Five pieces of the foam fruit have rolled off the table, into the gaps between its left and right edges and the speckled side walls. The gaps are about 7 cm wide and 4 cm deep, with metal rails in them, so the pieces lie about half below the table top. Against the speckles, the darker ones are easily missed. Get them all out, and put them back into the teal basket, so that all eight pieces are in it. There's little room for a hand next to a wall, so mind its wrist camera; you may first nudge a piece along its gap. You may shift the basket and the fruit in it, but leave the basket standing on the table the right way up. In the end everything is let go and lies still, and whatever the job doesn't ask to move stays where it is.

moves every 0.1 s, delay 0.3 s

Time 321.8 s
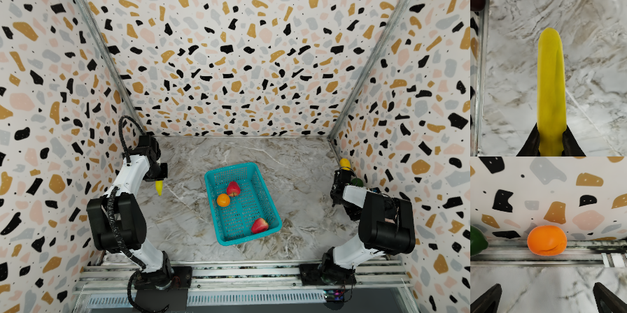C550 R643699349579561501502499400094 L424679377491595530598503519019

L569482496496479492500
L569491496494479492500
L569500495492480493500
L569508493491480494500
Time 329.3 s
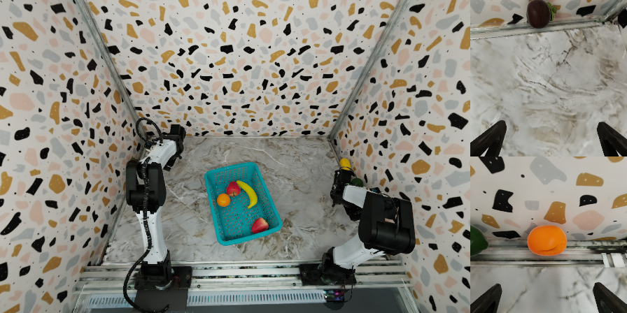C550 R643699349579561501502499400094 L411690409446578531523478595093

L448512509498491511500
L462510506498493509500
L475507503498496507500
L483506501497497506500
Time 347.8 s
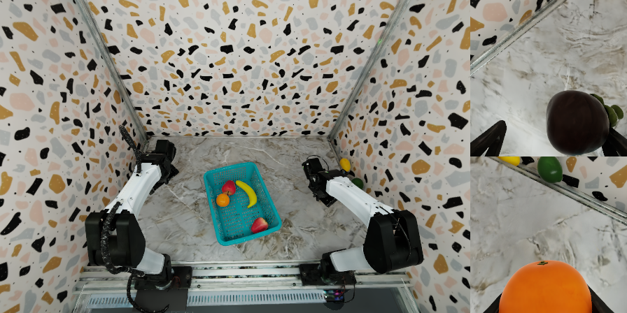C550 R600686360554579528550497413065 L420675368462587531563500578093

R427480482489493504500
R428480481489493503500
R429482482490493503500
R431485483492494503500
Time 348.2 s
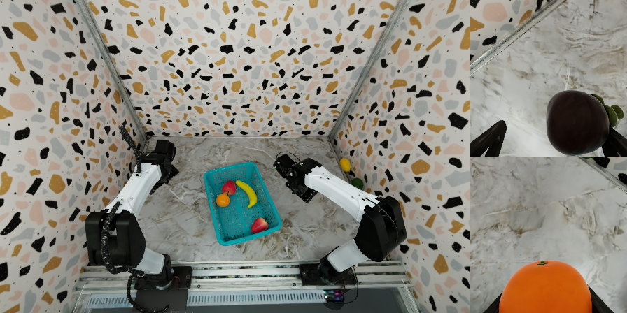C550 R573680360544585529563494423065 L420675368462587531563500578093

R434494484493494503500
R436502485494494502500
R447518482493495499500
R456530480492496496500
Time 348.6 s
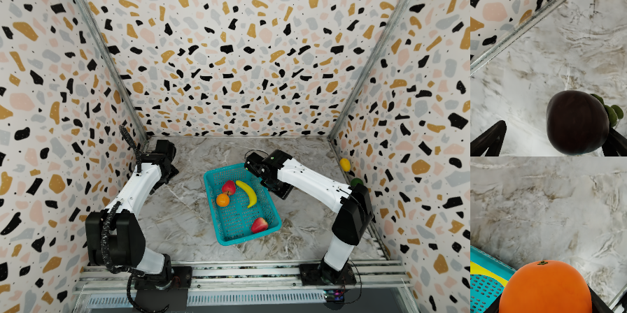C550 R546675359536589528573492433065 L420676368462587531563500578093

R474543478491497494500
R485550479492498493500
R494550483494500494500
R497551487496501495500
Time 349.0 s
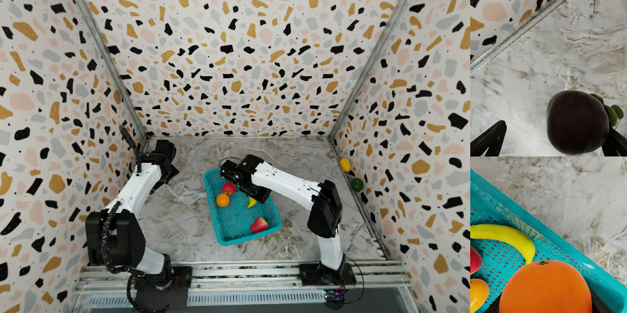C550 R526684355535590524579485441065 L420676368462587531563500578093

R498543491498501498500
R498535493
R497523494
R497516495
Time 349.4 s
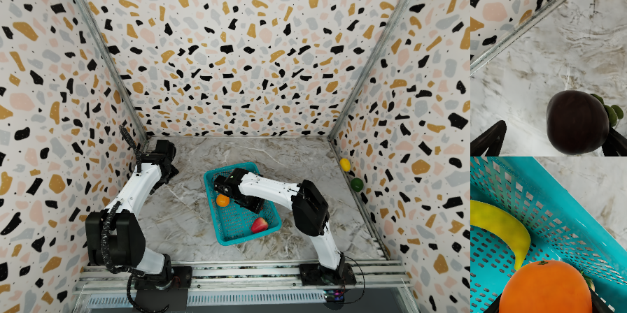C550 R525698351541589520579476444065 L420676368462587531563500578093

R498510494500501500524
R501507493500501499524
R502504493499501498515
R502503492
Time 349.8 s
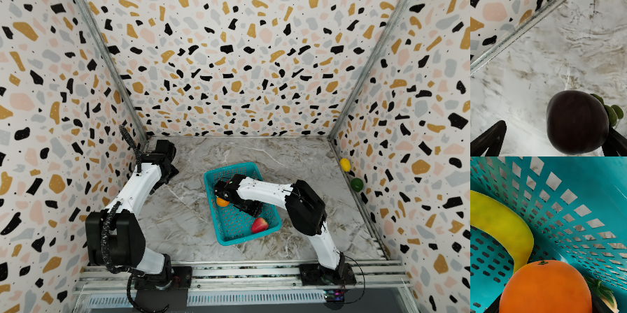C550 R524705352540590520580477444074 L420676368462587531563500578093

R503503492
R503503492
R503502493
R504501495
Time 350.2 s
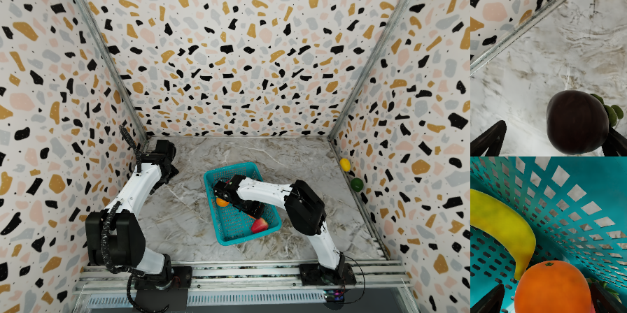C550 R524706351540590520580478444088 L420676368462587531563500578093

R504501496
R504500497
R503500498
hold
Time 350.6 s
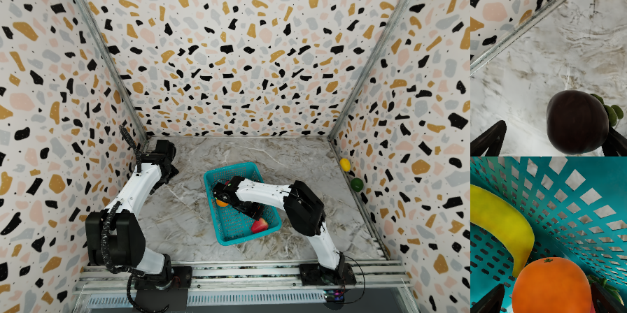C550 R524706350540589520579477443088 L420676368462587531563500578093

hold
hold
hold
R500497500 L503500501501501498500
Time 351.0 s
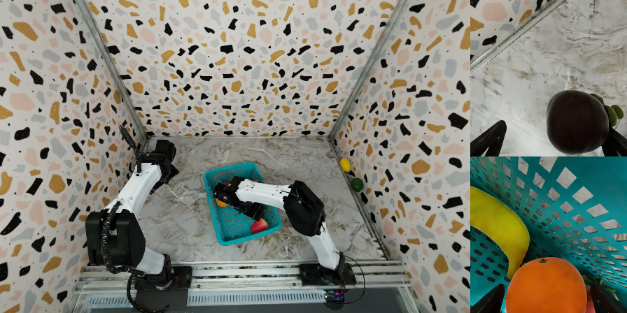C550 R525706350541589519579476443088 L420676368462587531563500578093

R500494500 L505499501501502497500
R499483501500501501500 L517499501503505493500
R498471502 L527498502506508490500
R494454505501504508500 L544496502509513484500
R493443507502507512500 L555494501512516479500
R493434510501512520505 L564494499513519475500
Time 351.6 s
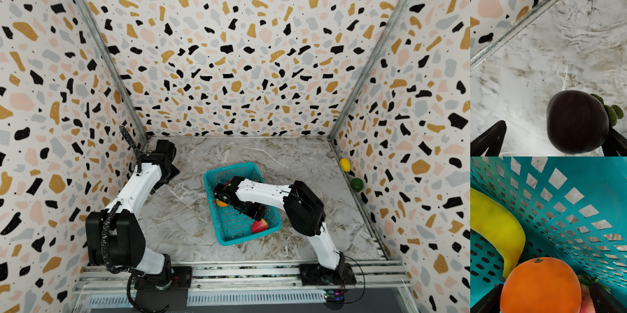C550 R525704349543589518578474443088 L423676369467589532565497576093

R492427513502516526505 L570495500513522472500
R492425516501520532500 L574495500513524471500
R490427515501521536500 L576493501513525470500
R487429514501520539500 L578491501513527470500
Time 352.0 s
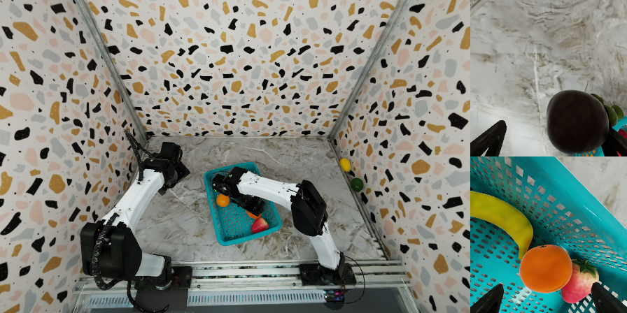C550 R522693351535593515577481439091 L438675369488589544574479564093

R484429515501519541500 L579488500514528469500
R481428516502518542500 L579486498514530469500
R480428517503516542500 L580484496515531469500
R481436515505512538500 L578482495515532469500
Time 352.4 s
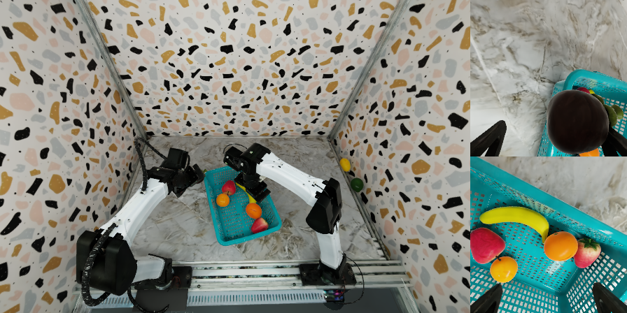C550 R520675356507599510564503423093 L459676368523584550577454543093

R482442514506509533500 L577482494515533470500
R483452512507506526500 L568485494514530473500
R485459512508504521500 L560487494513527476500
R488465511508502516500 L544486494511521481500
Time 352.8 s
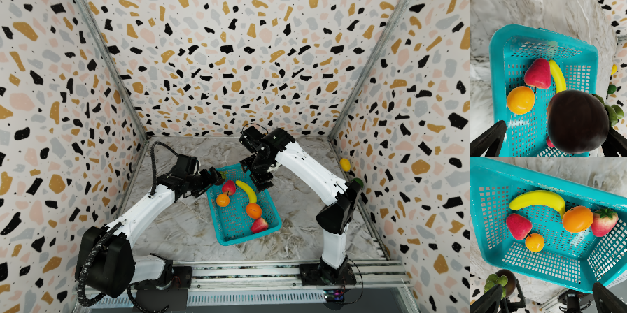C550 R518661358478597508546518413093 L481675366557569545570431518093

R491467511509501514500 L532484496510516485500
R494468511510501512500 L520486497509511489500
R495469511510501511500 L513489496507508492500
R495470510510501511500 L508493496505506494500
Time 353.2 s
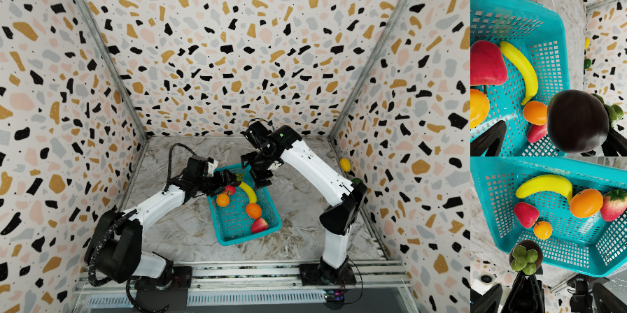C550 R515658359468595508540521411093 L497675365577554533557418499093

R495470510510501510500 L506496496504505495500
R496473509509501509500 L505497496503504496500
R496481507507500506500 L504498496503504496500
R497492505503500503500 L503498496503503497500
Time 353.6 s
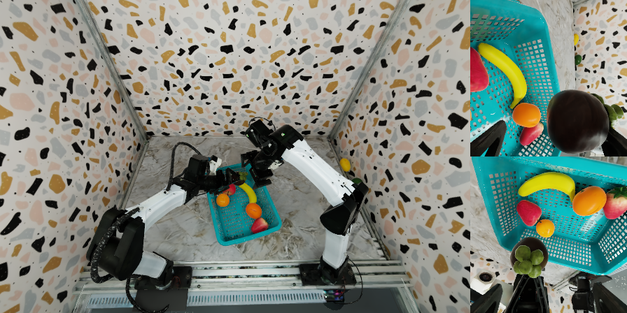C550 R515656360466593510539524411093 L500673366582548532553415493093

R497500503 L502498498502502498500
R499503502 L501497500
R499505501 L501497500
R499505501
